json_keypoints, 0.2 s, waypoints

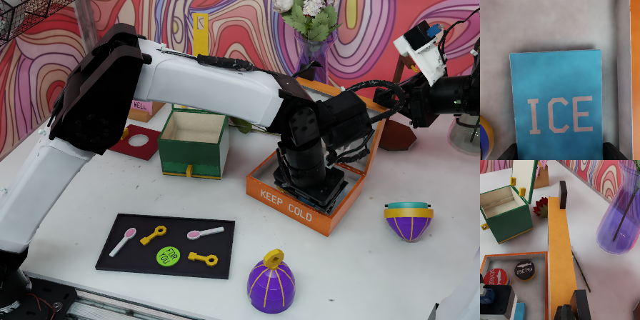R 402 -214 206, 40 82 -41, 90 -45 0, 0. L 291 -126 45, 31 -16 -94, -44 -90 1, 56. Camera -243 -130 566, 74 20 -64, 26 -97 0
{"right": {"points": [353.1, -312.2, 255.4, 392.7, -209.9, 205.6, 410.6, -218.8, 205.6]}, "left": {"points": [254.1, -106.4, 157.1, 274.1, -159.5, 44.9, 307.4, -91.6, 44.1]}}

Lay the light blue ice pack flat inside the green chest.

{"right": {"points": [352.9, -312.1, 255.4, 392.4, -209.8, 205.8, 410.3, -218.7, 205.7]}, "left": {"points": [253.1, -104.9, 176.1, 282.0, -139.5, 63.6, 297.5, -107.9, 63.4]}}
